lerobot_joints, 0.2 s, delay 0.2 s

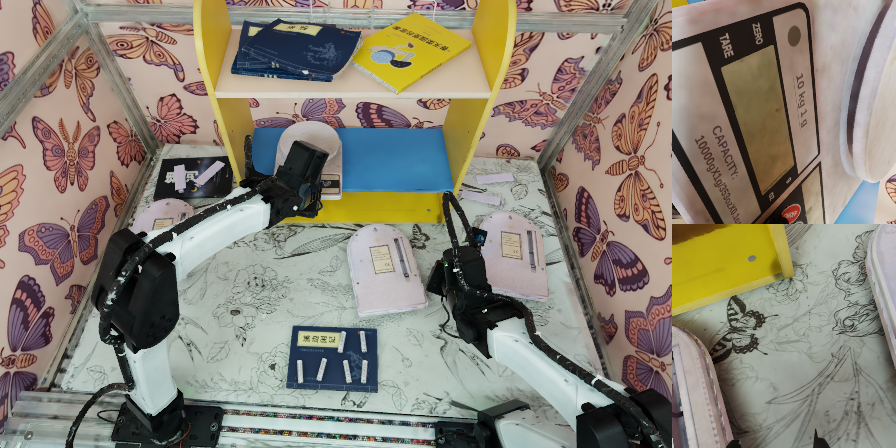R joints 20 68 28 -1 18 29, 322 -237 100, 78 -4 -62, -20 -96 -20, 31. L joints -34 109 90 -26 -19 -107, 465 65 175, 73 -9 -68, 67 -11 73, 0. Camera -98 -27 848, 57 4 -82, 6 -100 -1
{"right_j1.pos": 20.4, "right_j2.pos": 67.6, "right_j3.pos": 28.4, "right_j4.pos": -1.2, "right_j5.pos": 18.3, "right_j6.pos": 29.0, "right_grip.pos": 33, "left_j1.pos": -33.6, "left_j2.pos": 109.4, "left_j3.pos": 89.6, "left_j4.pos": -26.0, "left_j5.pos": -19.2, "left_j6.pos": -106.6, "left_grip.pos": 0}

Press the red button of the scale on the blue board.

{"right_j1.pos": 49.1, "right_j2.pos": 68.8, "right_j3.pos": 42.7, "right_j4.pos": -46.8, "right_j5.pos": 25.9, "right_j6.pos": 62.9, "right_grip.pos": 32, "left_j1.pos": -35.1, "left_j2.pos": 106.2, "left_j3.pos": 93.7, "left_j4.pos": -33.0, "left_j5.pos": -20.6, "left_j6.pos": -108.0, "left_grip.pos": 0}
